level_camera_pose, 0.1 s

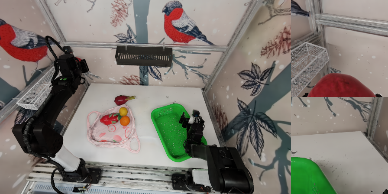R 305 674 398, 26 17 95, 97 -3 -25, 90. L -413 403 605, -36 16 92, 93 2 36, 64. Camera 814, 0 77 64, 100 0 0
R576668349526517595597497475090 L397601401464516592593502536064

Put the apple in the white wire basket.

L382593409458508590591501542023
